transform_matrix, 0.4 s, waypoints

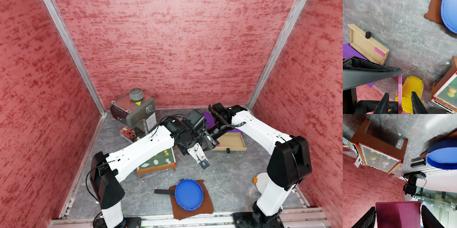R 276 -65 201, -22 72 -66, -81 -51 -29, 55. L 256 -48 221, 25 -37 -89, -35 83 -44, 27. Camera -99 62 803, 70 -1 -71, -4 -100 -2
right matrix: 0.545 -0.811 -0.215 0.276 -0.471 -0.508 0.721 -0.065 -0.694 -0.291 -0.659 0.201; gripper: 0.055
left matrix: -0.903 -0.348 0.250 0.256 -0.422 0.827 -0.373 -0.048 -0.077 -0.442 -0.894 0.221; gripper: 0.027

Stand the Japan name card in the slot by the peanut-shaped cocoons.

right matrix: 0.544 -0.811 -0.216 0.276 -0.471 -0.508 0.721 -0.065 -0.695 -0.291 -0.658 0.201; gripper: 0.048
left matrix: -0.902 -0.355 0.245 0.259 -0.425 0.831 -0.360 -0.053 -0.076 -0.429 -0.900 0.211
